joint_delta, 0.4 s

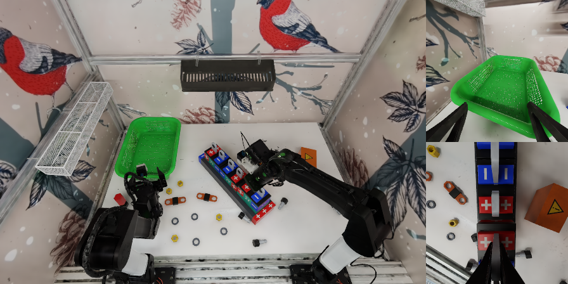R joints 38 94 78 -55 0 0, 299 -85 142, 26 19 -95, 60 -80 0, 8. L joints -5 85 11 69 -24 -1, 354 340 135, 94 32 -12, 32 -95 -2, 90. Camera -111 72 887, 64 -1 -77, -2 -100 0

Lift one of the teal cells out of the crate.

R502495631373501501492
